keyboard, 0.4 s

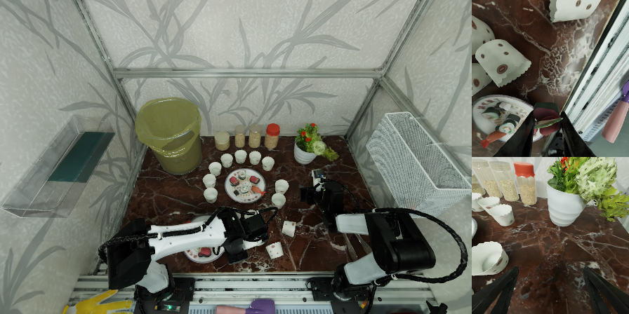R 328 805 497, -7 46 88, 99 -9 13, 94. L -5 798 219, 4 100 2, 30 1 -95, 35. Camera 875, 0 77 63, 100 0 0

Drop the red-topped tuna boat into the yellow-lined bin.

L> a31 r61 w53 i6 q8 l5 x4
